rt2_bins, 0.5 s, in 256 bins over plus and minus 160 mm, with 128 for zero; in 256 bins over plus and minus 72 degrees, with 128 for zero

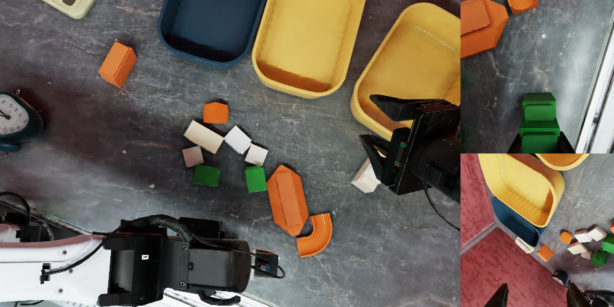R 337 -115 226, 39 59 -71, -76 -23 -61, 49. L 100 7 61, 11 -35 -93, -96 -28 -1, 31. Camera 154 22 743, 14 4 -99, 36 -93 2

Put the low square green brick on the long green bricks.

0 128 128 128 128 128 128 122 128 128 129 129 128 127 123
